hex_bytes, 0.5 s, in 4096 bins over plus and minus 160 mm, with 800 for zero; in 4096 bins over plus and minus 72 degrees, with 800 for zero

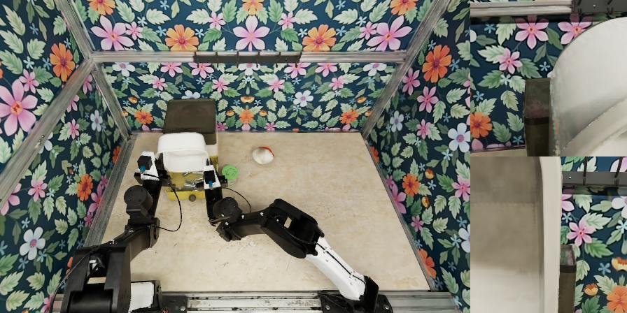R -86 674 516, -16 -35 92, 99 -5 15, 6. L -242 626 503, 8 -16 98, 100 5 -7, 5. Camera 884, 0 78 63, 100 0 0

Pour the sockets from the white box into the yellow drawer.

8038087FF800800800FFF7FE7F1801800800800FFF
